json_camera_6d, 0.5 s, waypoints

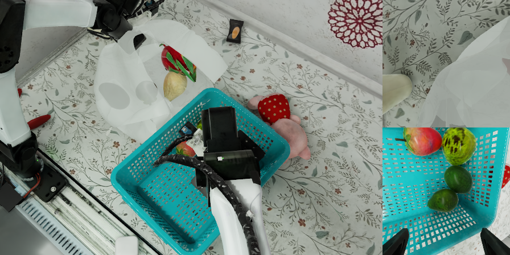R 81 82 696, 17 8 98, 68 -73 -6, 92. L -168 -254 970, 13 0 99, 68 73 -9, 3. Camera 795, 0 -48 -88
{"right": {"position": [0.081, 0.082, 0.696], "rotation": [-0.712, -0.679, 0.181, 0.681, -0.730, -0.060], "gripper": 0.092}, "left": {"position": [-0.168, -0.254, 0.970], "rotation": [0.722, -0.685, -0.098, 0.679, 0.728, -0.088], "gripper": 0.003}}

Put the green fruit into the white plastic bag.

{"right": {"position": [0.117, 0.104, 0.803], "rotation": [-0.711, -0.679, 0.183, 0.680, -0.730, -0.069], "gripper": 0.093}, "left": {"position": [-0.168, -0.254, 0.970], "rotation": [0.721, -0.686, -0.099, 0.680, 0.728, -0.087], "gripper": 0.000}}
